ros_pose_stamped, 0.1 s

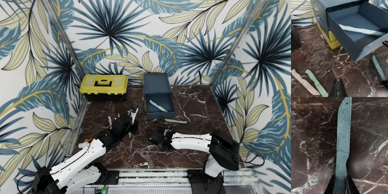R 188 -85 33, 36 -12 -92, -28 -96 2, 17. L 273 104 206, 74 -41 -53, -47 -88 4, 4. Camera -105 59 902, 62 -2 -78, -1 -100 1
right_pose: {position: {x: 0.1884, y: -0.0848, z: 0.0328}, orientation: {x: 0.971, y: -0.138, z: 0.192, w: 0.035}}
right_gripper: {position: 0.0170}
left_pose: {position: {x: 0.2726, y: 0.1036, z: 0.2063}, orientation: {x: 0.852, y: -0.203, z: 0.464, w: 0.133}}
left_gripper: {position: 0.0036}

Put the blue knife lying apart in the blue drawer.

right_pose: {position: {x: 0.1954, y: -0.1102, z: 0.0919}, orientation: {x: 0.969, y: -0.150, z: 0.198, w: 0.017}}
right_gripper: {position: 0.0000}
left_pose: {position: {x: 0.2693, y: 0.0585, z: 0.2159}, orientation: {x: 0.845, y: -0.201, z: 0.476, w: 0.136}}
left_gripper: {position: 0.0038}
